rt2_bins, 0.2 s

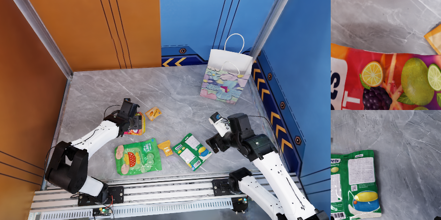R 189 -222 171, 49 28 -83, 53 -85 3, 90. L 334 171 81, 51 -2 -86, -4 -100 0, 81. Camera -125 19 954, 51 -3 -86, -7 -100 -1

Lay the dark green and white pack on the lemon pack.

0 117 141 119 128 130 144 0 128 128 127 128 128 128 36
